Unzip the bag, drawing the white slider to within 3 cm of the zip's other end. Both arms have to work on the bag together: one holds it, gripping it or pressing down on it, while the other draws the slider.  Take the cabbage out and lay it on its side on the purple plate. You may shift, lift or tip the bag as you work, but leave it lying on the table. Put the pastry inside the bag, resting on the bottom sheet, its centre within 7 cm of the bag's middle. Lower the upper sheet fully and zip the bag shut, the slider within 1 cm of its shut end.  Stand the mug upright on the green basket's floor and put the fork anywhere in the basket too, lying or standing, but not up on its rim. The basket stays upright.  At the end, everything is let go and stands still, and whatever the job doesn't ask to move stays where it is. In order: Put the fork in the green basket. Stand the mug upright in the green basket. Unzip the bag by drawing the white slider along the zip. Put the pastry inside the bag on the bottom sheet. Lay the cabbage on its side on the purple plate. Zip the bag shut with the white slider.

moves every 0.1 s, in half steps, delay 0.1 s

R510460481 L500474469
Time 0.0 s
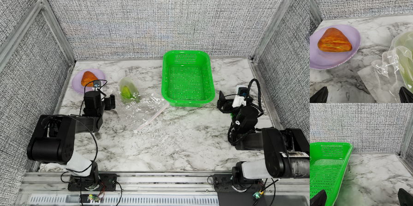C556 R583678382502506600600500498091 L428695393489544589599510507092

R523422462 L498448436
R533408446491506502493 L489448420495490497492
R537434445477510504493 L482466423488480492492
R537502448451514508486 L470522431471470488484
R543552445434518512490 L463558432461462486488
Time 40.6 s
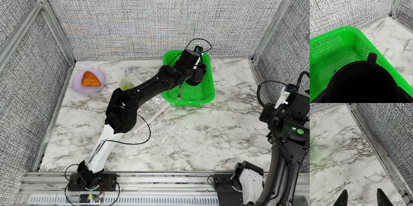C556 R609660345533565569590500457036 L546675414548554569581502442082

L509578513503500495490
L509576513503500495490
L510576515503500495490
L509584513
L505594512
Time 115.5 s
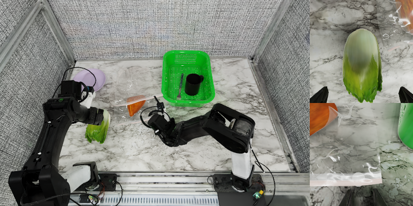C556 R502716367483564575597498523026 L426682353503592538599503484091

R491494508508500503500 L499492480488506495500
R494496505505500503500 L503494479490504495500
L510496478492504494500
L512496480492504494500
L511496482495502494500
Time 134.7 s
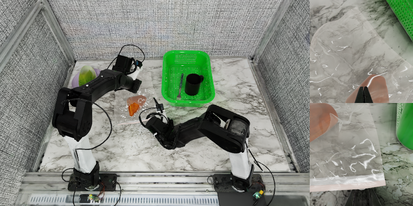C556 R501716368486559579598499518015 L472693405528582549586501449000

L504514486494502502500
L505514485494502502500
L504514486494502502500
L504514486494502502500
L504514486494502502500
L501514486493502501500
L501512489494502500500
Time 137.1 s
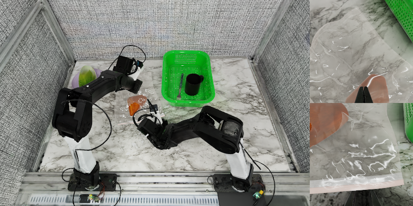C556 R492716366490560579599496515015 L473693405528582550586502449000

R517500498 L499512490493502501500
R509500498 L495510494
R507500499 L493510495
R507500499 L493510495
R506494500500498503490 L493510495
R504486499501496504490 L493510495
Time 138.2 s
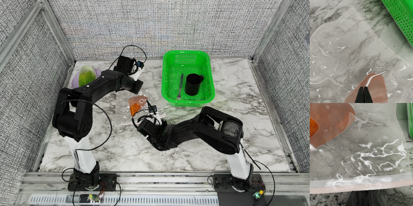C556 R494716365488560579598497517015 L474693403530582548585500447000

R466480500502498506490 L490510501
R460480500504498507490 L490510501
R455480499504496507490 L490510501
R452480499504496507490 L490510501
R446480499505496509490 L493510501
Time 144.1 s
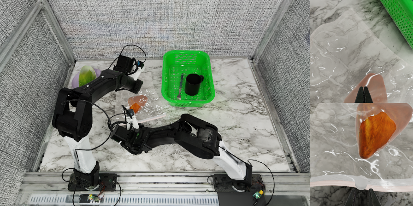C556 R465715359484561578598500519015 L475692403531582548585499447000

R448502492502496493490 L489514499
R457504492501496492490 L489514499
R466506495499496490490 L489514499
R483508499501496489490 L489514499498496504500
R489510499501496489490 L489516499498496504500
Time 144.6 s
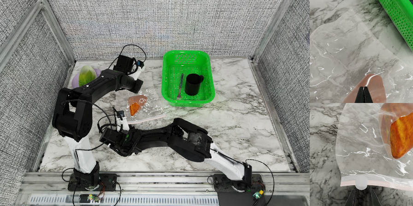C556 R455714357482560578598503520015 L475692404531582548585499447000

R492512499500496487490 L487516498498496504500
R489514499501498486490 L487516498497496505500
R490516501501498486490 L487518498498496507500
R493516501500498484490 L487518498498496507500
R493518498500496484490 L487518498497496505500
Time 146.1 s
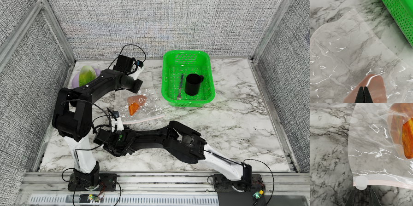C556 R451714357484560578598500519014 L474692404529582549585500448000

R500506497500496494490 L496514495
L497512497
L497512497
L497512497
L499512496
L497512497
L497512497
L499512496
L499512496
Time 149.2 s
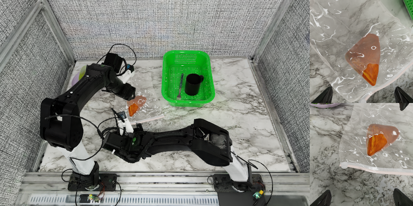C556 R465696346481558580596493528079 L462685386524592530586494449080

R514510504492512509500 L497388539545500488500
R508506503494508508500 L498394541543500489500
R501504502497506508500 L501400544543500489500
R499502498497504505500 L503406547542502490500
L505408549542502490500
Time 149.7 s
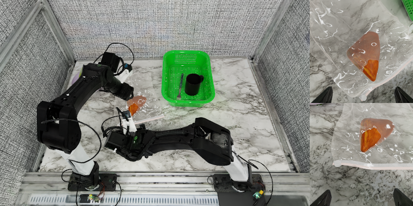C556 R468697347484561578597497522079 L460682384524592530586494449080

L506406550543500489500
R496498501 L506406550543500489500
R496496501 L507410552542500490500
R496496501 L509424548536500490500
R496496501 L509446545528500492500
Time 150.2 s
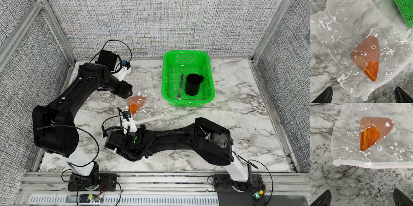C556 R468697347484561578598498521079 L460676386526589538585497448080

R496496501 L507470533519500494500
R496496501 L505486522511500498500
R496498501 L503494513507500499500
L501496507
L500500503
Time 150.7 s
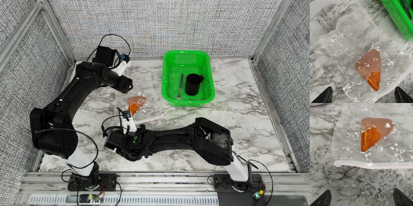C556 R468697347484561578598498521079 L461671390529584547585500448080

hold
hold
hold
hold
hold
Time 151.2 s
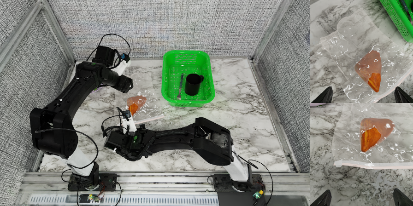C556 R467697347484561578598498522079 L461670391529583547585500448080

hold
hold
hold
hold
hold
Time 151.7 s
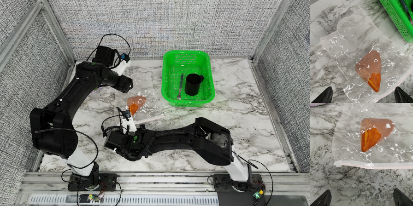C556 R467697347484561578598498522079 L461670391529583547585500448080

hold
hold
hold
hold
hold
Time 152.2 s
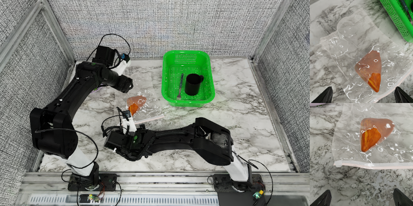C556 R467697347484561578598498522079 L461670391529583547585500448080

done
